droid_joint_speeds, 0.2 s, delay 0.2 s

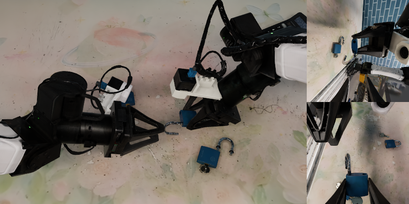R joints 24 93 62 -47 -42 -69, 246 -76 118, -13 67 -73, 99 14 -5, 37. L joints -40 77 26 27 40 -75, 193 -1 147, 12 -94 -32, 5 -32 95, 31. Camera -117 -12 716, 56 2 -83, 2 -100 -1

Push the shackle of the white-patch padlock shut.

[0.00, 0.00, 0.01, -0.01, -0.02, 0.00, 1.00, -0.38, 0.27, 0.30, 0.05, -0.38, -0.20, 0.66]
